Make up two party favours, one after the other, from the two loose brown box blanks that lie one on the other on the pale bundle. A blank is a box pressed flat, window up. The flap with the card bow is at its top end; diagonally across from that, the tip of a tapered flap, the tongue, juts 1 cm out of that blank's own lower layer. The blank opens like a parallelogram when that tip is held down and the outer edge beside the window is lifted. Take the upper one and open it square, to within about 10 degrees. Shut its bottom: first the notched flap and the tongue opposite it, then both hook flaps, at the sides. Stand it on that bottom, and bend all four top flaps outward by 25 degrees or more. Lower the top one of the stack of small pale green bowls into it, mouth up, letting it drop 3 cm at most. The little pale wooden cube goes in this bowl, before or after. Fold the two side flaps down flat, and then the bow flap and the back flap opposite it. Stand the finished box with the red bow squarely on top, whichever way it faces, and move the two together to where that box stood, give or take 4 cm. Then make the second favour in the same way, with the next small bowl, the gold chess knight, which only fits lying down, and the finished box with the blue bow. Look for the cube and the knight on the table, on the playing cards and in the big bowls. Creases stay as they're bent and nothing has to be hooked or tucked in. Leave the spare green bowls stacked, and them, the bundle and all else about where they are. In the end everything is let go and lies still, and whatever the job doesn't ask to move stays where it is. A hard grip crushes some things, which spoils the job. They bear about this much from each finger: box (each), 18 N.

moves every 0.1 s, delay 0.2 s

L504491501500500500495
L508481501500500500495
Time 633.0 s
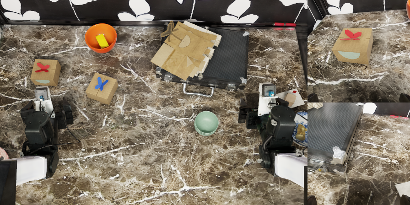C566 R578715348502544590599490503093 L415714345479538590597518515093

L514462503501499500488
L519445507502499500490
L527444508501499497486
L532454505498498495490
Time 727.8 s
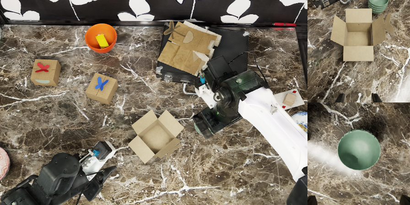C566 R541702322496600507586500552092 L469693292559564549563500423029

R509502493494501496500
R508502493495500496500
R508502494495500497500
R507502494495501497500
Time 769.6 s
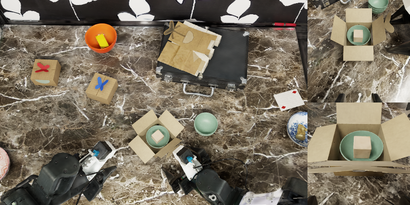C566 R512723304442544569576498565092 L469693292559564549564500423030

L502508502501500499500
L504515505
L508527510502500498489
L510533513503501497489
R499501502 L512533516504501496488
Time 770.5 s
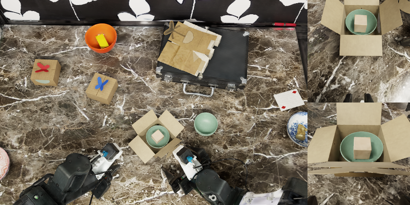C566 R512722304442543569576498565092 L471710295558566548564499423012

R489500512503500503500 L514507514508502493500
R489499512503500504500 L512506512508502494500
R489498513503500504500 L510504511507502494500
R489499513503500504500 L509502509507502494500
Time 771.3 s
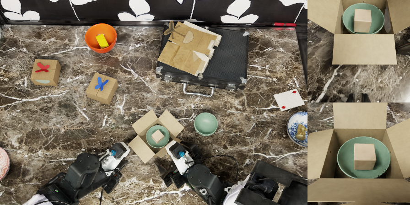C566 R507726309442541571576497564092 L475721300561561550564500423008

R489500511503499503500 L504500502504502497500
R491500510502499503500 L504499502503501497500
R494500507 L503499501503501498500
R497501505 L502502500
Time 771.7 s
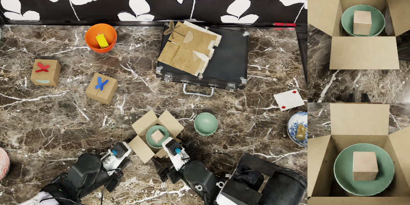C566 R504727312441537572577497564092 L477723301563558551563500423008

R499502502 L502505499
R500503502 L502506499
R500504502 L502506499
R500504502 L502505500502501498500
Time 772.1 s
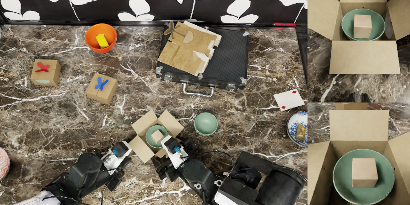C566 R503726314441536573577498564092 L477723302563557552563500423008

R500503501 L502504501502501498500
L501503500
L502499499502501498500
L502498499502501498500
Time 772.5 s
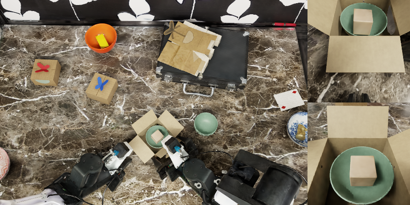C566 R503727314441536572577498564092 L477726302563557552563500423008

L501501497
L500502497
L500502497
hold
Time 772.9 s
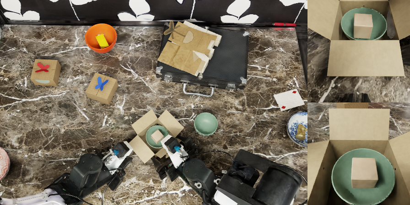C566 R503726314440535572576498565092 L478725303564555553563500423008

hold
hold
hold
hold
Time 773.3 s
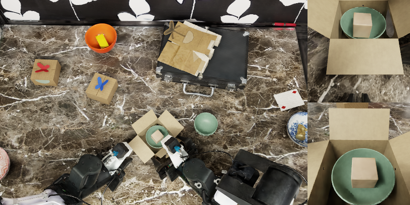C566 R503727314440536572576498565092 L478725303565555553563500422008

R500501500500500500495
R500501500500500500495
R500500500500500500494
R499499500500500500494
R499499500500500500494
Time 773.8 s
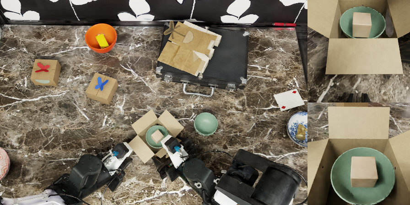C566 R503727314440536572576498564087 L478725302565555553563500422008

hold
hold
hold
hold
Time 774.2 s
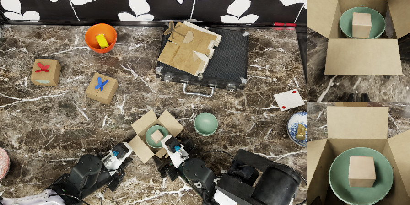C566 R503727314441536572577498564083 L478725302565555553563500422008

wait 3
L502501502
L504502503
L508501508
L513496513
L518491518504500498500
L519490519504500497500
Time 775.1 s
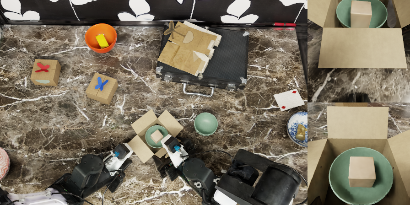C566 R503727314441536572577498564083 L478728302563558551563499422008

L514491516504499497500
L509490512504499497500
L507486510503499498500
L507481510503499499500
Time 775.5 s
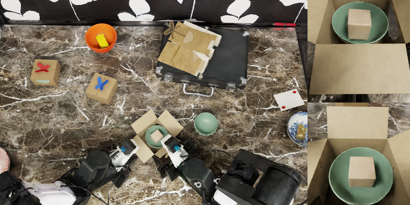C566 R503727314441536572577498564083 L481729305564558550562499421008

L509474512500499500500
L510469512497499501500
L508472510491499503500
R499500498 L508472508487499504500
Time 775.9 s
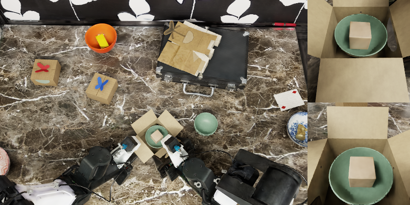C566 R503727315441536572577498564083 L483725307564558550562500421008

R497500496 L509473508483500504500
R497500496 L509475506479501504500
R497500496 L504486501474501506500
R499500498 L501495497471502508500
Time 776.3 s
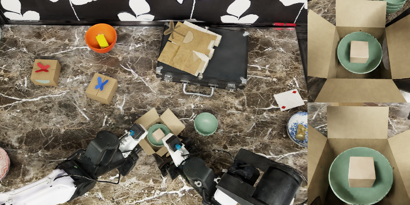C566 R504727315442536573578498563083 L488715311563564544561495421008

L501502494469503510500
L501502494469504510500
L502501495470505511500
L502500495471505511500
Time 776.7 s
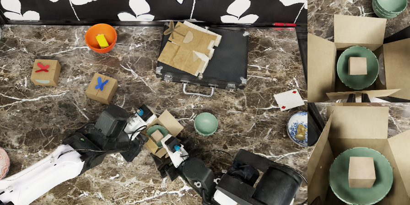C566 R503727314441536572577498564083 L491711315558577527560482422008

L503502494473507513500
L503503494474507514500
L503506494476508516500
L501506493478508517500
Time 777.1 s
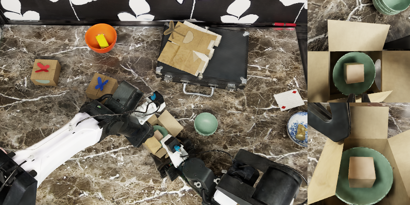C566 R503727314441536572577498564083 L495710319550586505559470425008

L498505490482506515500
L493503486487504511500
L491500483491503507500
L492502486494502505500
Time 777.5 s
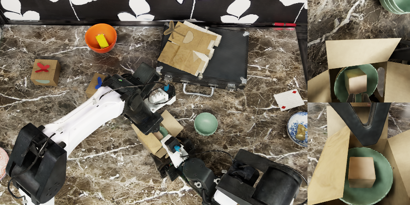C566 R503727314441536572577498564083 L499712323539591488559466427008

L494504491496501504500
L495504491496501504500
L495507491496501504500
L495510491496501504500
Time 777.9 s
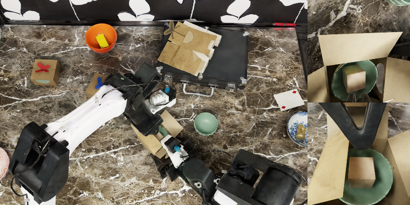C566 R503727314440536572576498565083 L498712321537592485558465427008

L495513491496500504500
L494516491495500504500
L494514491495500504500
L493512490495500505500
L493509489494500505500
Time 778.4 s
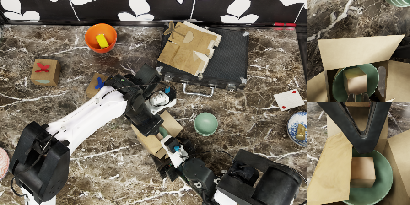C566 R503727314440536571576498565083 L498714322537592486558465426008

L492508489494500505500
L492508489494500505500
L492508489494500505500
L492507489494500505500
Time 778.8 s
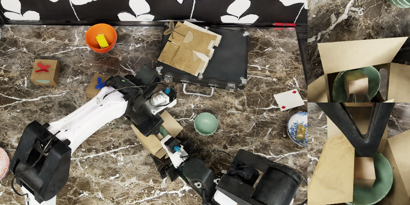C566 R503727314440536571576498565083 L499715322538592486558465426008

R501499502 L492505489495500504500
R501499502 L493503490496500504500
R502499503 L494502492497500503500
R502499503 L495501492497500503500
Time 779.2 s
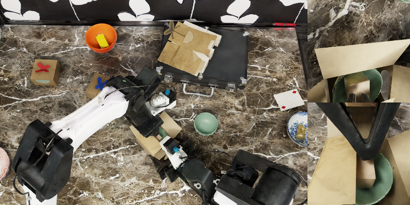C566 R502727313439536570575498566083 L498716321536592485558465427008

R503500503 L495501493497500502500
R503500503 L496501493497500502500
R503500504 L496501494498500502500
R503499504 L497501494
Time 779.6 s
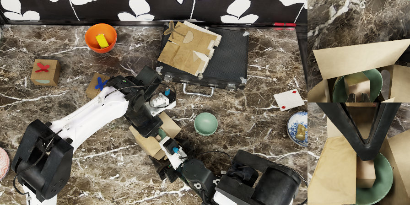C566 R501727313438536570574498567083 L498716321535592484559465427008

R503500504 L497501494
R503500504 L497501495
R503499504 L499491497497501502500
R503500504 L502481499496501503500
R503500503 L508466505496501504500
R503500503 L515456512497502503500
L527464523501500499500
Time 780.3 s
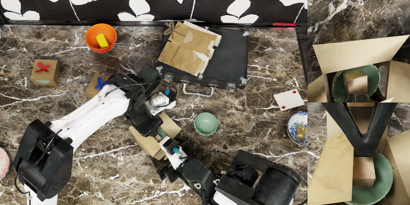C566 R502727313439536570575498566083 L497713320532593481560465428008

R495500495499496500500 L534476533506499494500
R491500491499493501500 L532488534508497493500
R491500491499493501500 L536493539509496491500
R492500492499494500500 L542492544512495489500
